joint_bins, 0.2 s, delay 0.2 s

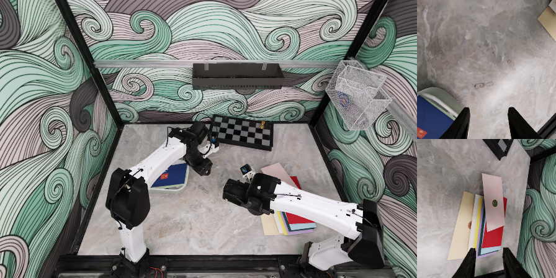R joints 62 86 75 -85 43 41, 208 -154 196, 56 -39 -73, 22 -78 59, 33. L joints -29 107 95 -65 12 14, 332 71 147, 9 -30 -95, -73 -67 14, 48. Camera -128 53 884, 65 0 -76, -1 -100 0

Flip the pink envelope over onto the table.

128 128 128 128 128 128 94 125 136 131 141 141 106 133
